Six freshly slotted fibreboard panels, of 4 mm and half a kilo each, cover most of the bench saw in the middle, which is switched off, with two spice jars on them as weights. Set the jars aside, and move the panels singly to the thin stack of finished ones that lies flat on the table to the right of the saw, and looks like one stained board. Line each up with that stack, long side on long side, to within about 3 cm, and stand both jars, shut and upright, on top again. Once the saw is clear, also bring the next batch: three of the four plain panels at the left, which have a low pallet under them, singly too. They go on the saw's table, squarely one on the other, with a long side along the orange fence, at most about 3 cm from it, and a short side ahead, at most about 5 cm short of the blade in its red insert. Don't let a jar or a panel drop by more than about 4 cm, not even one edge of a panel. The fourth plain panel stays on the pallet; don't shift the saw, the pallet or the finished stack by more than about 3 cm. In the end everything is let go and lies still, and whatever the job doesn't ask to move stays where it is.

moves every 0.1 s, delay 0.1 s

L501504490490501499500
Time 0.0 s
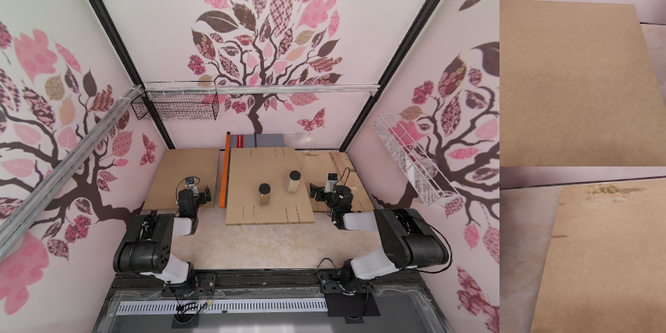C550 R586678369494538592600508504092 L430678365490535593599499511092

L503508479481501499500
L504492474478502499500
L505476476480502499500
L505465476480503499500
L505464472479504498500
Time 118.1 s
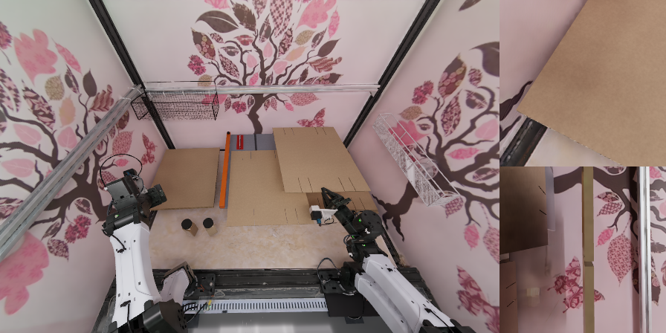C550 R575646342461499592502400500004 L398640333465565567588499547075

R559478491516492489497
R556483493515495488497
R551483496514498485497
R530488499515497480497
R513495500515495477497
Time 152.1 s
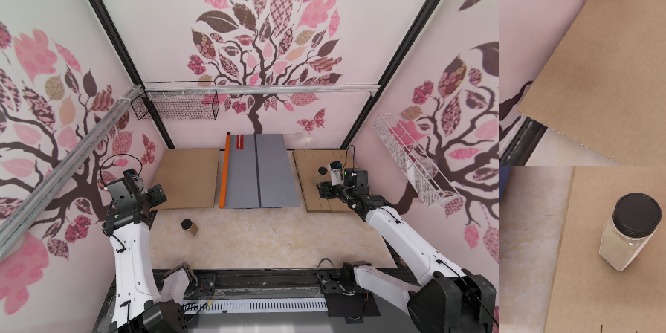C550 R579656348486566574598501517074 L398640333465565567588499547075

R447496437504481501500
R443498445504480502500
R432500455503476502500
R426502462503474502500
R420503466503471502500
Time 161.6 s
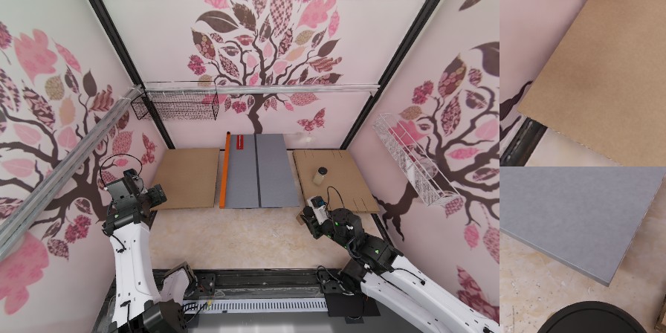C550 R557660322460555573588500548042 L398640333465565567588499547075

R560507551500523499490
R554503562502522500490
R548501573502521501490
R547494580504522502490
R537491574507518502490
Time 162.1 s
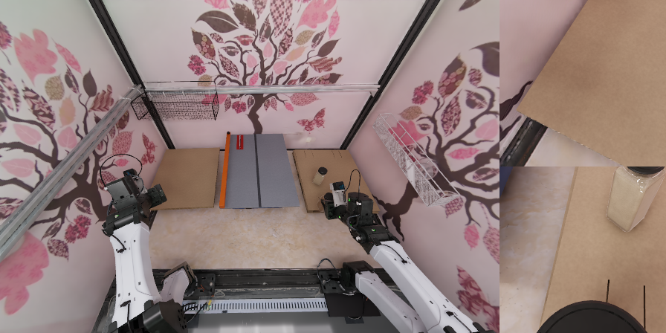C550 R584666342491562578599500512042 L398640333465565567588499547075

R531496563508515501490
R519503539507509501490
R511512520503505501490
R506515507501503501490
R505519502
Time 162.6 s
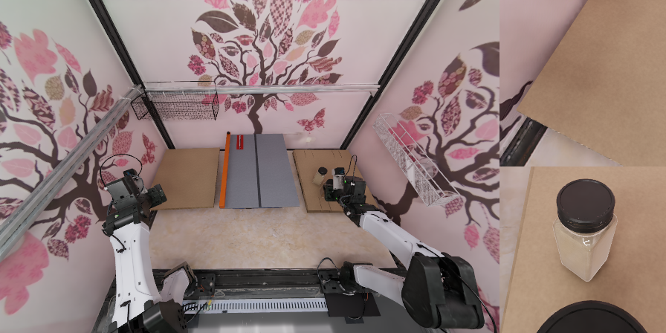C550 R591667359500559581600500500042 L398640333465565567588499547075

R505524495497502501490
R505526490495502501490
R505521491495502501520
R504516494497502501520
R504513496497502501515
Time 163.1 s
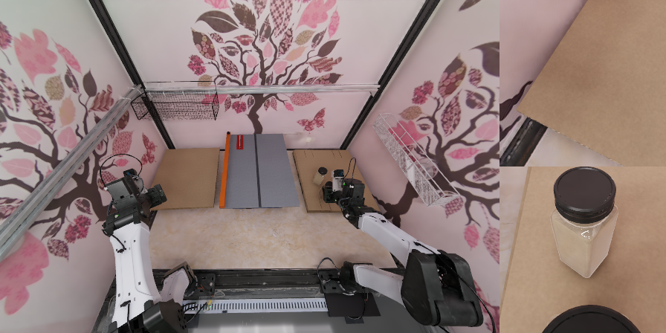C550 R591670359500558581600500500053 L398640333465565567588499547075

R504517493495502501500
R504520492494502501500
R504521492493502501500
R504521492494502501500
R503518493494502501500
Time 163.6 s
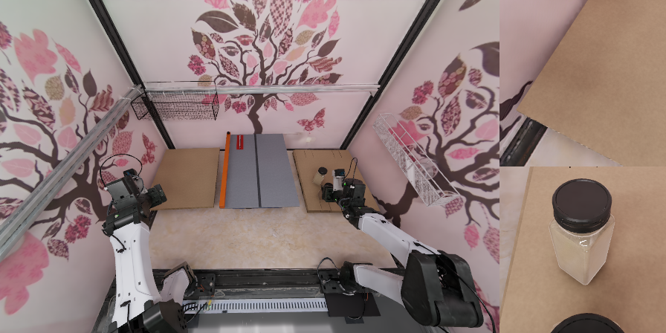C550 R592670359501557582600500499061 L398640333465565567588499547075

R501514495495501501500
R501508498497501500500
R501505498
R501503498
R500502498
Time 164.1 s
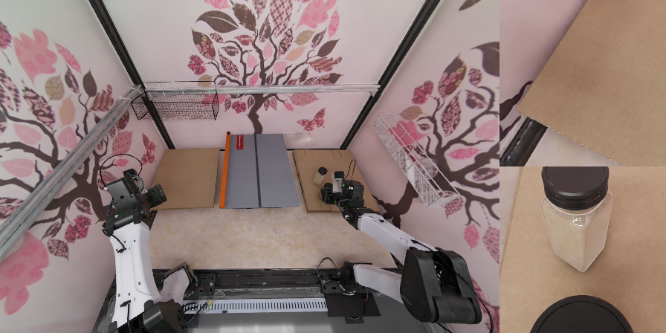C550 R592673358501560580600501498061 L398640333465565567588499547075

R500502499
hold
hold
hold
R498496489496499500500 L503502504499512512495
R498492478491499500500 L507504508497525523495
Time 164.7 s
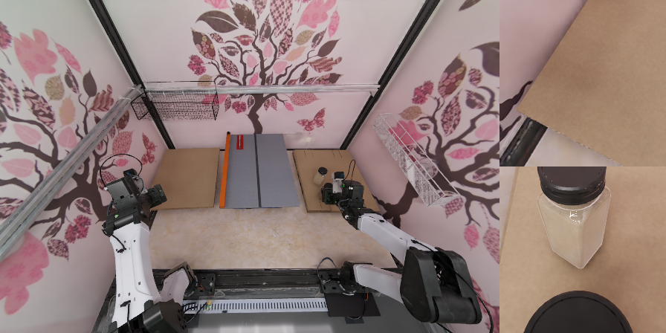C550 R592674357502562579600500497061 L398640333465565568589501546074

R497475473493497500500 L510510507496532529493
R497458474498496500500 L512512507495535531495
R502453476502495501500 L513512506495536531493
R508459473502495501500 L512513506495536532495
R516466475502497500500 L512513505495537532492
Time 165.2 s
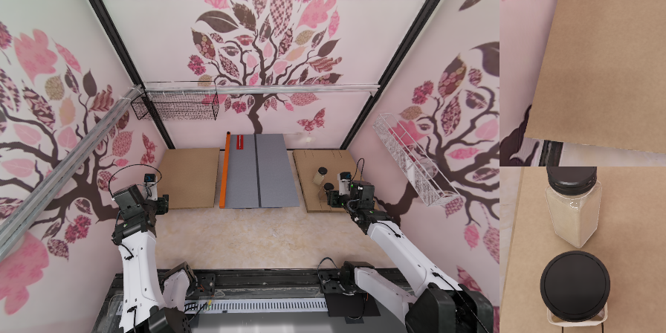C550 R594664348502564577600500497061 L402647333471561574594531512064

R519467479504499500500 L513514505495537532495
R510473489505498500500 L514514505496538533493
R501480495504497500500 L515514505496539533495
R494486500503495500500 L515517504495541536491
R494487502503495499500 L515518504495543538493
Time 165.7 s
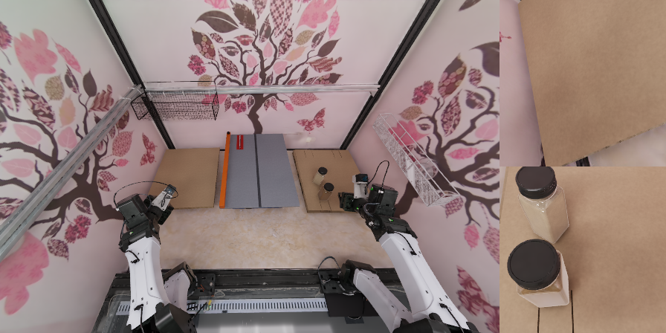C550 R601658341505563578600501493061 L405655333482559578573562470052

R494486503504496499500 L514523505495540536491
R495485504504496499500 L513526505495537533494
R496486503504497499500 L510527506496530526494
R497489503503498500500 L507526507498523520500
R498495501 L504525508501515513500
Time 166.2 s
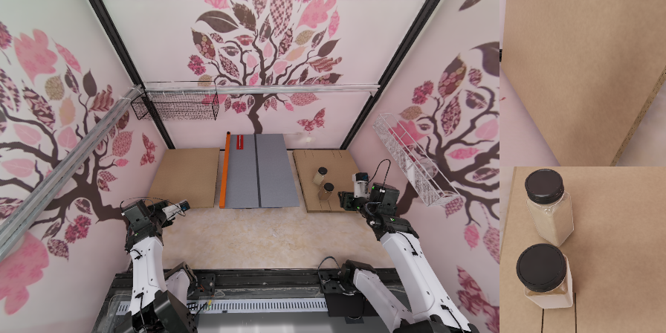C550 R600654341503561579600501496061 L409666334492562578524577441040

R498499500 L503525509503509508500
L506532506501506501500
L509539503498504497500
L509528502499504497500
L507513503501503498500
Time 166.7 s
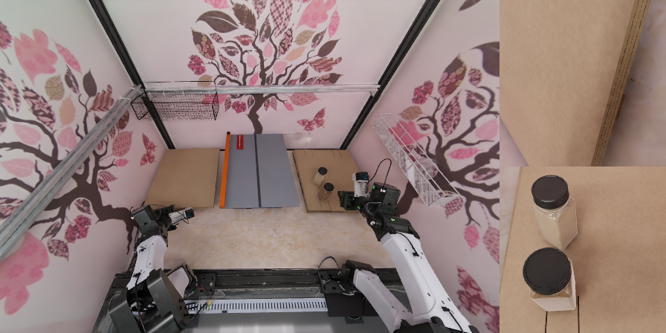C550 R600654341502561579600501497061 L410681334495566575519575436040

L504499504503502500500
L504498504502502499500
L505501501
L505501500
L505501500
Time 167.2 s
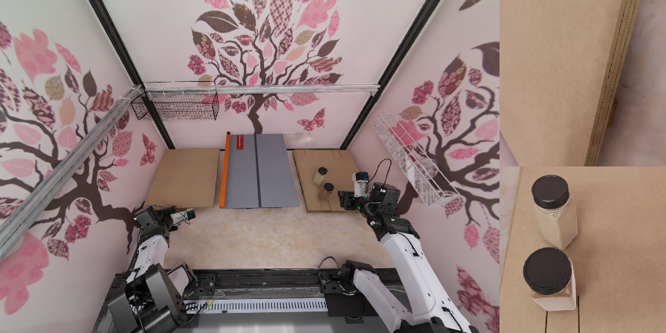C550 R600654341502561579600501497061 L409680335495564577517576438040

L504502500
L504502500
L503502500
L502501500
hold
